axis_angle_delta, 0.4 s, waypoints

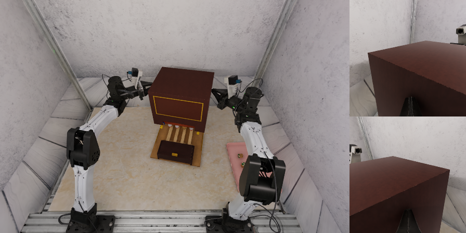R 480 -253 382, 73 68 -2, 68 -73 -8, 0. L 550 40 364, 37 -93 7, -93 -36 8, 0. Camera -129 -73 881, 67 1 -74, 0 -100 -1

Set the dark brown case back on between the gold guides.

right position: -0.1 1.0 -2.4; rotation: -0.29 -0.45 0.84 1.9
left position: -0.3 -0.1 -2.3; rotation: -0.27 -0.79 -0.55 1.8
